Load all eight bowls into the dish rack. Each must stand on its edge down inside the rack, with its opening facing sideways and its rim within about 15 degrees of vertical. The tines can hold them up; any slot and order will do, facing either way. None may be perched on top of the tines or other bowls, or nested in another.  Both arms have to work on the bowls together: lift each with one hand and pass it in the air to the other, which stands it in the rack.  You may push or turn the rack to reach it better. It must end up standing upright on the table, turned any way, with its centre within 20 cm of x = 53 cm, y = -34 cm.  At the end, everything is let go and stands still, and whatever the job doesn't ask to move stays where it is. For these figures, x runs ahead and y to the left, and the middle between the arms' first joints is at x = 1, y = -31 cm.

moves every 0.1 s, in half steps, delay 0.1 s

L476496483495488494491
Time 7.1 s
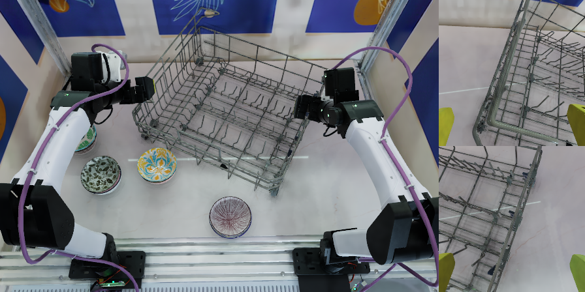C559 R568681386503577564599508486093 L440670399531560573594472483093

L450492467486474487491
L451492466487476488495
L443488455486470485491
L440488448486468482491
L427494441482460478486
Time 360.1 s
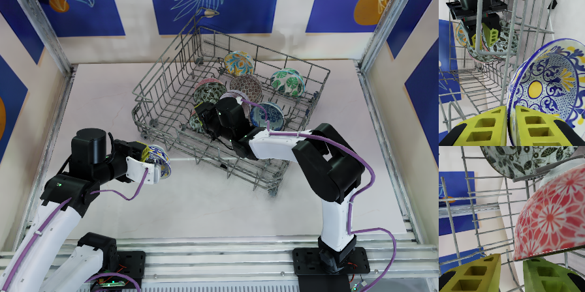C559 R480699399438538568526593473016 L452682354548557567489579440005

R514496466
R524480454
R530452449
R535420442
R538408438
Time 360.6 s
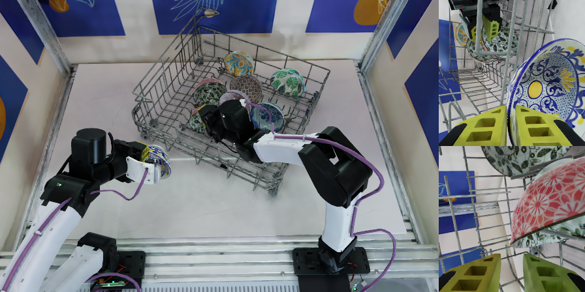C559 R483696396437537569526593474016 L452682354548557567489579440005

R531444451494502496500
R525488465489504492500
R517528476486504489500
R514538479486504489500
R512528480489504492500
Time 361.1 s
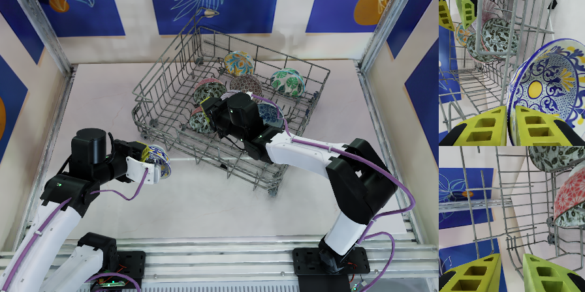C559 R486683391436533569524594476016 L452682354548557567489579440005

R512524483490504494500
R510520484492504493500
R510510488495504496500
R508498494
R505490497
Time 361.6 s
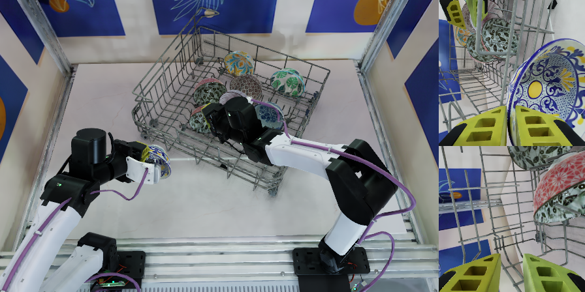C559 R487688389438540568528592472016 L452682354548557567489579440005

R503492501
R498496501
hold
hold
R527464495510504511504 L508468489499496485497
R556430492521508519500 L517434480501492470497
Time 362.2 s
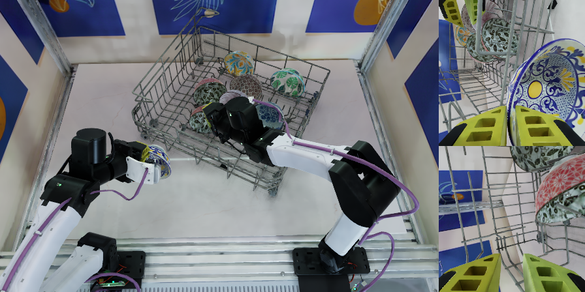C559 R488687388439539569527592472017 L452682354548557567489579440005

R571404489531510525505 L520422478502490461497
R567384495538512530500 L525424478502492456497
R558392500538512530500 L523444484497494459497
R552406492537512528500 L529452490496496457497
R554412486536512527500 L531448495500496455497
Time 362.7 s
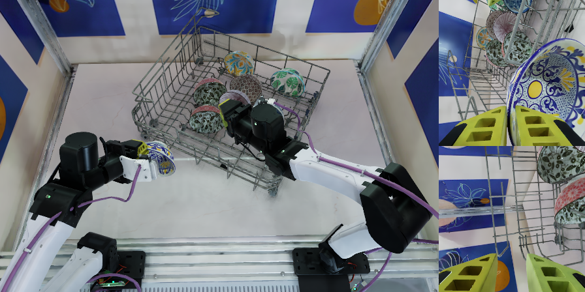C559 R499674383439522576514598484022 L454672350553547571510579440005

R553410484535512525500 L532442497504498455497
R554404479538512526505 L532442502506500454497
R554402475539512527505 L532450506504500455497
R551412472538512526500 L532458506502502456497
R550412466538512526500 L535462507501504457497
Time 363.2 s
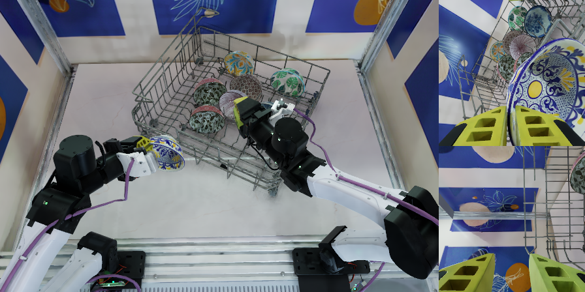C559 R509662377442500582500600500026 L458664349560533572530574441005

R549412459538512526500 L535458507501504454497
R548416458537512524500 L534456510502504456497
R544414451537510524505 L534456510504506455497
R544418446535510525505 L533452512504508455497
R542424445532512524500 L535454511505508457497
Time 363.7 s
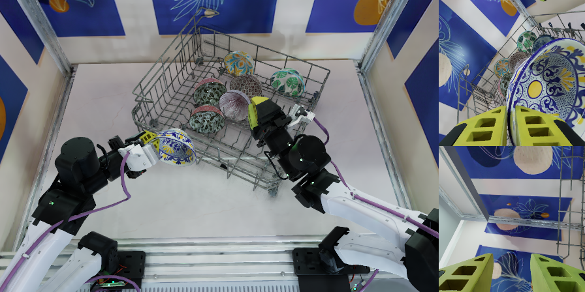C559 R518649369450476583485597519030 L463658350567520572546564439005

R538424438532512528500 L537450510504510455497
R534424435532514531500 L539450511502512452497
R530436444527512527500 L534458514501510457497
R527434443520514530505 L533458512502512456497
R526434440515514533505 L532454511502512456497
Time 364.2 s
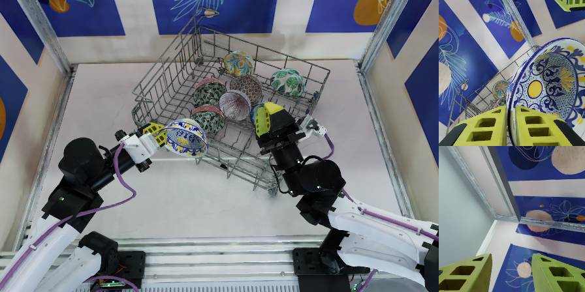C559 R523637357459456580469589534032 L468652352573504569558551436005

R520438438512512532500 L531454509503514458497
R512440440499512530500 L532450506505516457497
R501442441488510529500 L532450506504516455497
R493446452484508522500 L529456503504516460497
R478450462476506510500 L528454502505518457497
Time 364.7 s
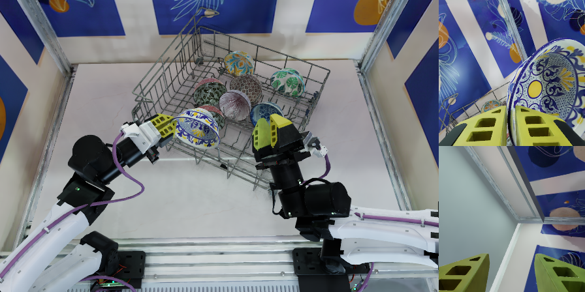C559 R522628342468449580451581532035 L475647355577490563562535430005

R462462465470504499500 L527450500506520454497
R452470468473500491500 L526456498504518460497
R431482475474498480500 L527456495504522460497
R422492479474496471500 L526452494505522457497
R418496481479494468500 L522460495505520462497
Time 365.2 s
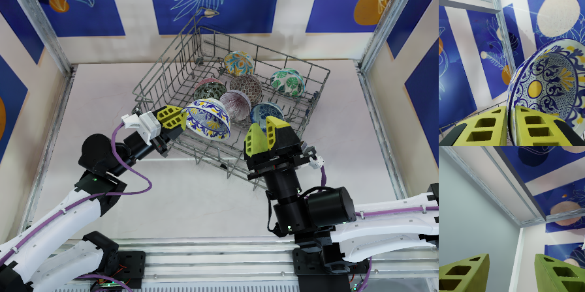C559 R517619334470462587443581516035 L481641357579474555560520423005

R415504487482494469500 L525462496504520464497
R417512495485494470500 L522458495507520465497
R417512495486494473500 L522458495505520466497
R430512495490492476500 L515458495507516470497
R438514498493496486500 L504454491510510475497
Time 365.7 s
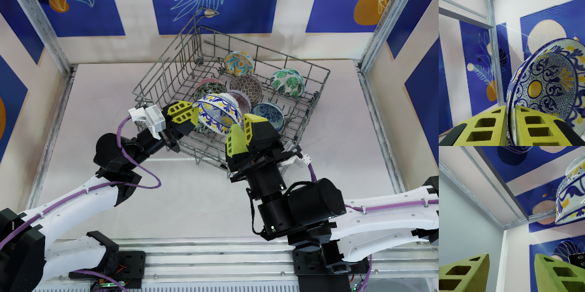C559 R507617333465476591450586503035 L487640358581462546552508415005

R445512501494498492500 L496454488511504481497
R448510504495500498500 L495462491511502486497
R454504506496502500500 L497472495509500491497
R461498507496502505500 L498478496505500493497
R462496508496502505500 L499482498504500494497
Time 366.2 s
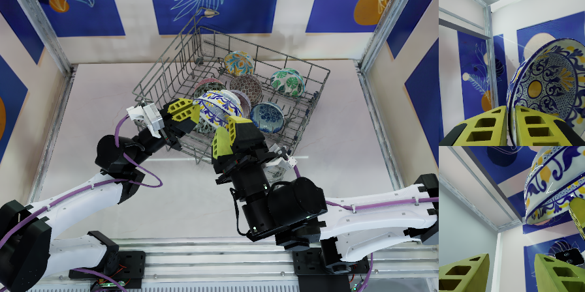C559 R501619333466481592450586499035 L487636357579455542550507413005

R466494508498502505500 L498486501504500494497
R472494507 L499492503
R479494506 L500498504
R480492506 L498500505
R482492505 L497500504
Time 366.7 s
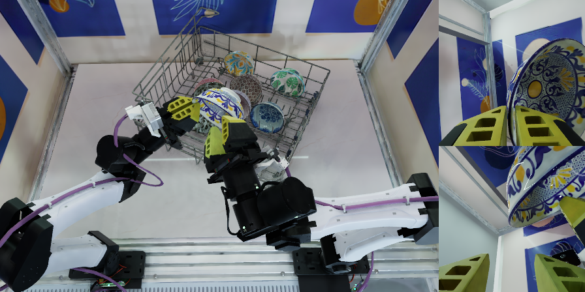C559 R499620333468483593447585497035 L488634356578452540549508413005

R482492505 L498502505
R483494502 L498502505
R487494500 L498502505
R490496498 L497502504
R492496497 L497502504
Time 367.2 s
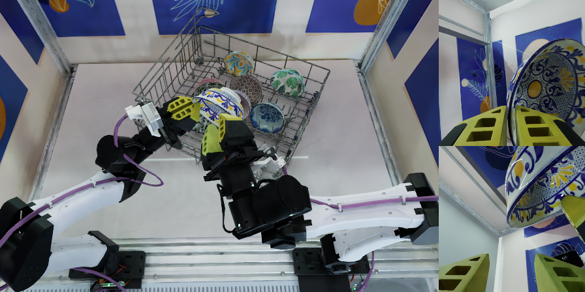C559 R497619334469483593447585498035 L488634356578452540549508413005

R493498499
R495498498
hold
hold
hold
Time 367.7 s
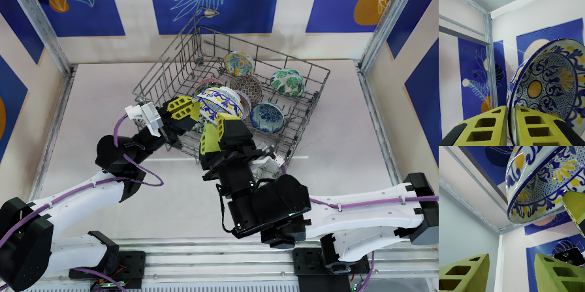C559 R497618334468482593447585498035 L487633357578452540549508413005

hold
R505504518498502501500
R507504532496504502500
R510504542496506502500
R507502528
R507504519498500501491
R508504516498498501491
